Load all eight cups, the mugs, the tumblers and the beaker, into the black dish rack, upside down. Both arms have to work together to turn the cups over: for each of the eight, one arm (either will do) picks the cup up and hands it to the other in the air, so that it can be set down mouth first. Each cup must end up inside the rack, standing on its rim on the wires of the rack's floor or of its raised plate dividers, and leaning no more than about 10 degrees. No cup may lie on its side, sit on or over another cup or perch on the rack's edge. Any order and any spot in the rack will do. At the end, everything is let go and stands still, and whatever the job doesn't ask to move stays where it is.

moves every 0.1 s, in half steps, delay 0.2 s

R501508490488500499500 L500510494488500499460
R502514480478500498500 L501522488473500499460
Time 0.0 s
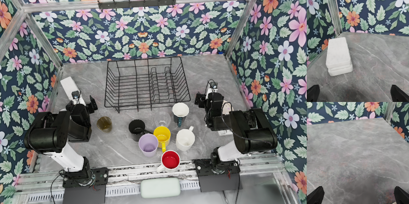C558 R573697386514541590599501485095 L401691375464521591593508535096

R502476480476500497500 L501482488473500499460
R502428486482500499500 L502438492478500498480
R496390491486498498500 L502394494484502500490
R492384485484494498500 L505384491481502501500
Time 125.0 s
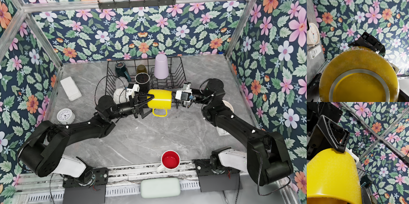C558 R511645355403496523520437575007 L500654345597492524494401491095

L504496516
L504496514
L504494514
L503496511
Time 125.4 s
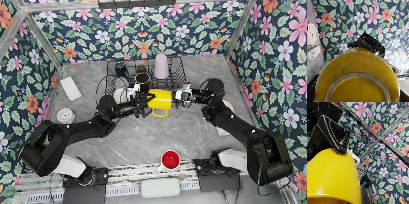C558 R511645355403496523520437575007 L500653346597492524494401491095

L502498507
L501502504
hold
hold
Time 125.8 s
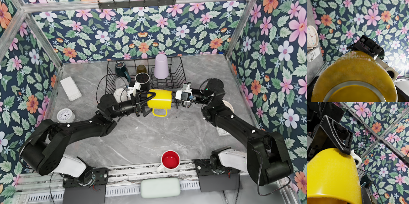C558 R511645355403496523520437575007 L501653347596492525494401491095

hold
hold
L500498500501502498460
L500498500500502500460
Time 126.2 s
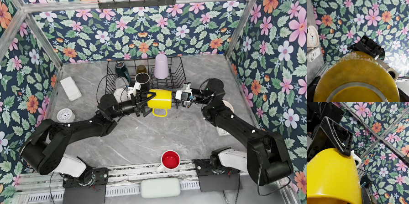C558 R511645355403496523520437575007 L501653347596492526494401491095

L501502498498502499460
L501502498498502499460
L501502498498500499460
hold
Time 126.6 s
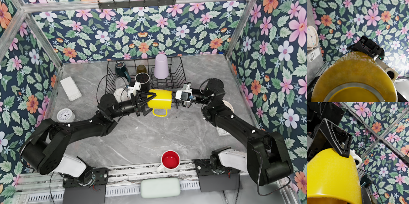C558 R511645355403497523520437575007 L501653347596491525494401491083

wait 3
R498498499501500502530
R498498499501500502530 L499500498500502500490
R499502498500498500522 L493500496
R499516498495498496500 L485494494504504499490
R506516493493496496500 L471504500501502502490
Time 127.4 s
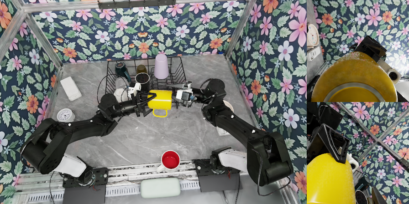C558 R511643355403494523522435573036 L501653347597492525494400493083

R513516489493494496500 L457510506501500504490
R536516489493494496500 L459524536496488515490
R557514489492496498500 L466536563491480524490
R554522494482500497500 L490544601492470543490
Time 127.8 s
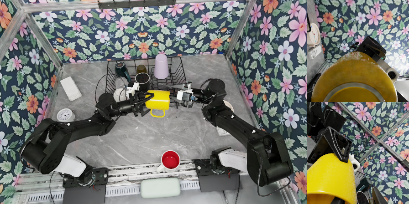C558 R511643354402495521519435574037 L498654348597493524495400494083

R538532496472502496500 L505548630491464560490
R510570507442506492500 L514520635505466570490
R497598524416510489500 L509502623516472577490
R459632520395516475500 L495500592517482586490
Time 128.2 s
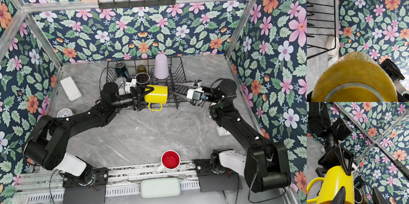C558 R519639353403493522521434572037 L497662363592516536516401504083

R425650514386518464500 L483506566515492594490
R411672483389516446500 L464520533512504605490
R425694464393518430500 L446528514510514613490
R454698435408516414500 L425536487508528621490
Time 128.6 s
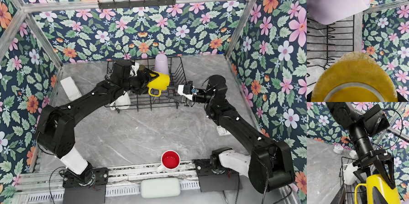C558 R510647353403508522517461591037 L498660381574548548553415503083

R475694412419512404500 L411538471502538625490
R508684392434506396500 L405524461501548621490
R532680378444502389500 L406508459499552614490
R570664370461496381500 L428508469502548588490
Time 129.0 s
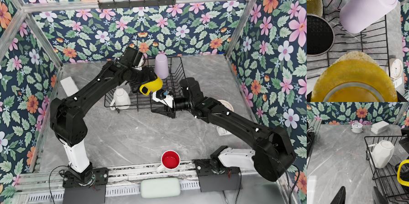C558 R497666343412545513511492599037 L491664384542580543589456494083

R596648365473490376500 L447516481506540566490
R623620375488484374500 L466530486505526541490
R641598384498478375500 L483536493504516522490
R644570408507476386500 L488526492503510513490
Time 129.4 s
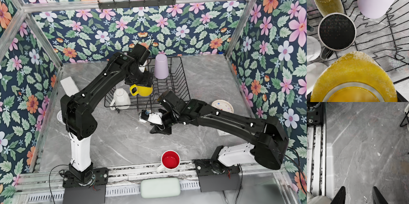C558 R497682324441581500503503600037 L484667382517591537596493474083

R642550424512474397500 L491504495504506507490
R615534447510478422500 L496482501508504502490
R588526462509480440500 L497478503508504500490
R570524480503488453500 L498478501508504502490
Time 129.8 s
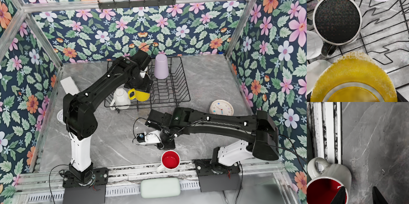C558 R507687309477597500489497599037 L482674380511594533595499470083

R564524487501492461500 L496478499508504502490
R560526492497496466500 L496478499506502502490
R559526490497496468500 L496478499506502502490
R557524489495496467500 L496480499506502502490
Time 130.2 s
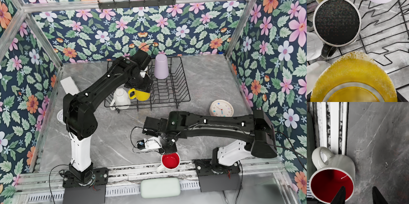C558 R509687307486599503484494599037 L482673380512593534595499470083

R557524489495496467500 L496480499506502500490
R553522488496496472500 L499480498
R544516490496496478500 L499480498
R536510491497496482500 L499484498
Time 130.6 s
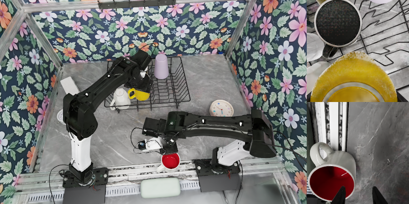C558 R511689307491600503484496599037 L482673380511593535595501469083

R529510494497498487500 L498492499
R520508495498498491500
R511506497 L500506500
R502502499 L500506500
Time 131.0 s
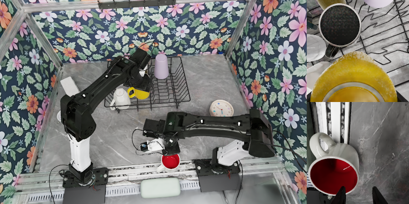C558 R515690306498600502483498599037 L482670380512592537595500468083

hold
hold
hold
hold
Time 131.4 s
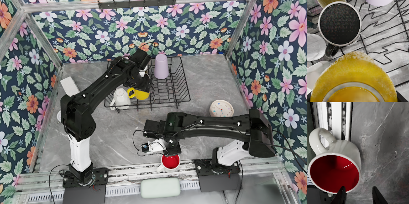C558 R516690306499600502482498598037 L482671380512592536595501468083

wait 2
R486516504500498506500 L509514513505500497490
R473530509503496511500 L518526524512502495490
R475552507502496509500 L523556523510502494490
R477566508502498509500 L524574519510502494490
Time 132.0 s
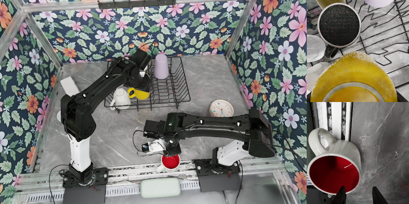C558 R516691306499600502482498598037 L482672381512592537595500468083

R488560507501500504500 L521576512507502498490
R495548505501500502500 L517570507504502499490
R493524504 L512544508502500499490
R495510505501502502500 L509534507
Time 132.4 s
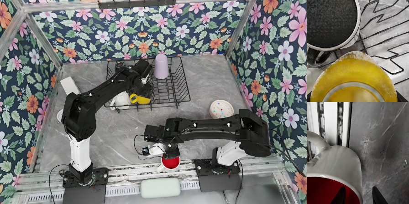C558 R516702306500600501480499598037 L483685380512592537595501467083

R495500505 L505528505500498500490
R495498505 L501528502
R495498505 L502524501
R495498503 L500522500497500503490
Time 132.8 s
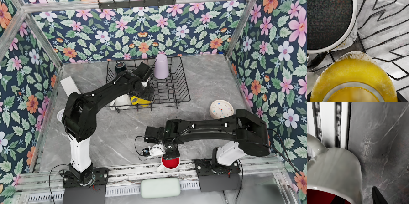C558 R516704306500600502480499598037 L484689381513592538594500467083

R495498503 L502518501
R495498503 L502516501
R495498503 L502516501
R495498503 L502516501
